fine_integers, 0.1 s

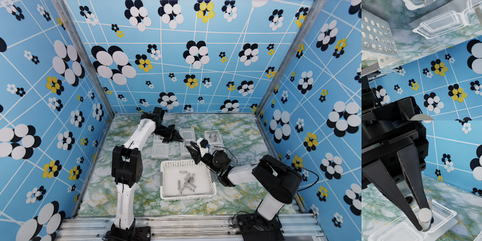R 348 -16 187, 74 67 1, 67 -74 -3, 30. L 392 28 184, -17 -81 -57, 87 -39 29, 11. Camera -74 84 878, 66 -7 -75, -10 -99 1
34804,-1626,18651,-17808,-6588,-17796,3016,39162,2842,18371,20122,10913,-7823,1086

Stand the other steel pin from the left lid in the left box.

36091,-543,18892,-18028,-6614,-17716,3098,39170,2859,18109,20156,10931,-7831,0
